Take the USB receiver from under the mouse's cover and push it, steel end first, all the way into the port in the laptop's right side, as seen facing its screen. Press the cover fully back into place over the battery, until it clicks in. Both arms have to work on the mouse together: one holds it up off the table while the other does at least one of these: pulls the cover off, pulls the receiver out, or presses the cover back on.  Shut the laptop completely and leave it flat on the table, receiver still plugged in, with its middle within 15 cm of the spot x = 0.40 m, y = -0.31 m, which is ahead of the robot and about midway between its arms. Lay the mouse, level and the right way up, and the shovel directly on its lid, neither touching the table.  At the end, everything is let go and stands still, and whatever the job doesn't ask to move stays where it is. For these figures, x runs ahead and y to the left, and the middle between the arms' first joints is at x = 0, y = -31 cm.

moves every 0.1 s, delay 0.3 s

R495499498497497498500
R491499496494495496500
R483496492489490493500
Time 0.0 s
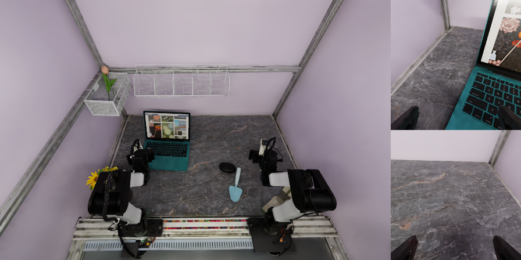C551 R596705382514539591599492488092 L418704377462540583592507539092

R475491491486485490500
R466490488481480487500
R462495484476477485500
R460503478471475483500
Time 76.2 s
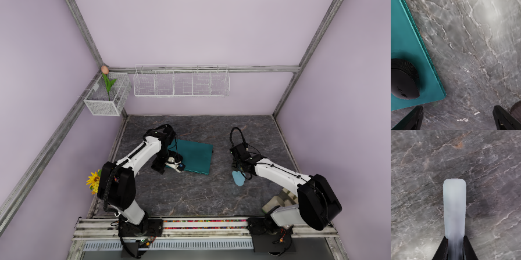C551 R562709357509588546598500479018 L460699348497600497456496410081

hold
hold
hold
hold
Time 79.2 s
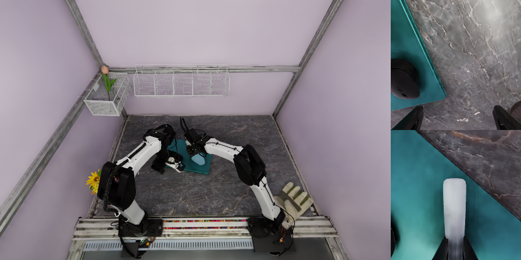C551 R495717388477587543587498550018 L460699348497600497456496410081

R506469487499498500523
R515455479
R528450465
R537447456
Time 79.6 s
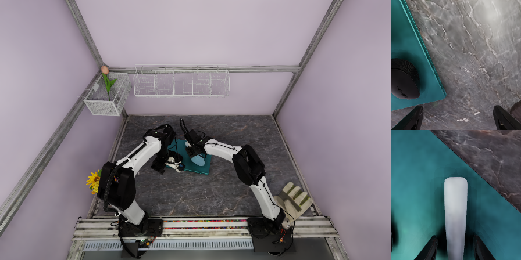C551 R494720386476588540585499553044 L460699348497600497456496410081

R540452453502500503500
R538460455502500503500
R531468464502501503500
R525473471502501503500
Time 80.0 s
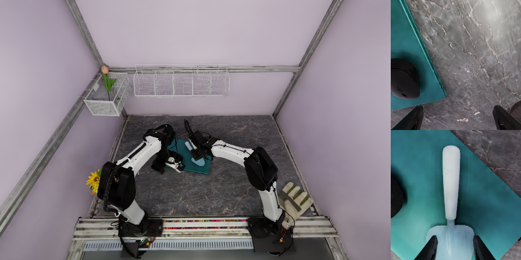C551 R504710375477590538584499554044 L460699348497600497456496410081

R514479484502501503500
R508485492502501502500
R503488497
R502490497
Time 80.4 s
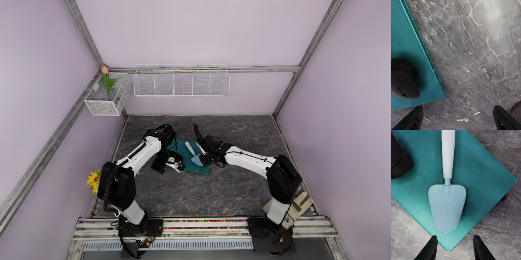C551 R514703364476589538584499555044 L460699348497600497456496410081

R502489498
R502489498
R502489499
R502491499
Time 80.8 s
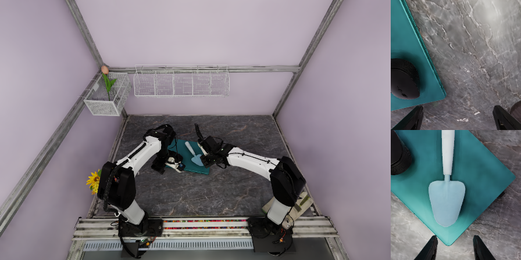C551 R515703363476589538584499555044 L460699348497600497456496410081

R502496499
R502500499
R502502499
R502502500
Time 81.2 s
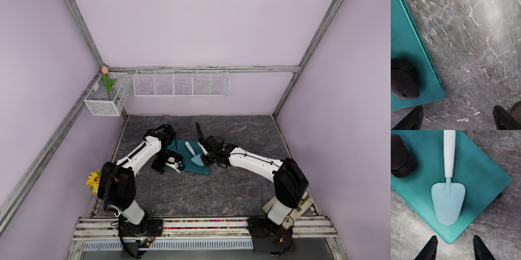C551 R515700363474588540584500555044 L460699348497600497456496410081

hold
hold
hold
hold
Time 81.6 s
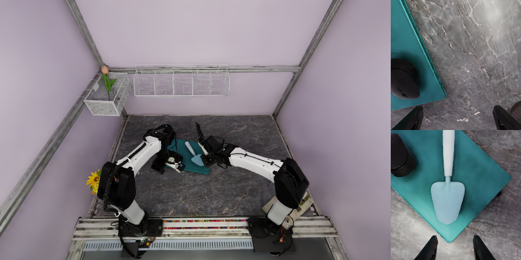C551 R515700362475588540584500554044 L460699348497600497456496410081

hold
hold
hold
hold
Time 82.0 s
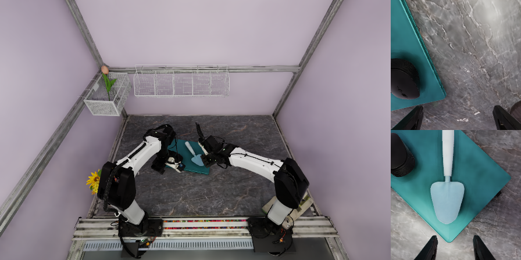C551 R515700362475588540584500554044 L460699348497600497456496410081

hold
hold
hold
hold
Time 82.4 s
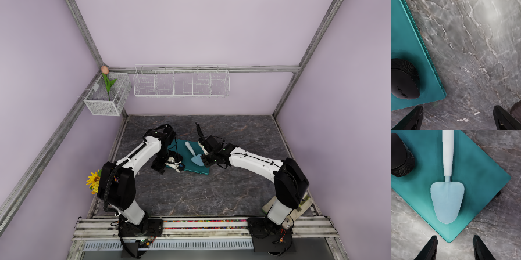C551 R515700362475588540584500554044 L460699348497600497456496410081

hold
hold
hold
hold
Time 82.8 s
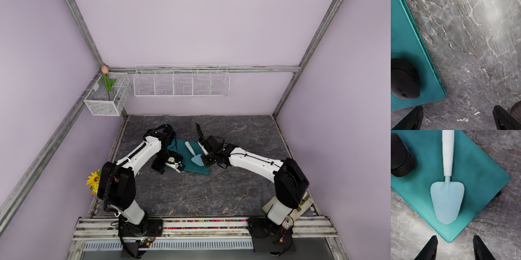C551 R515700362475588540584500554044 L460699348497600497456496410081

done
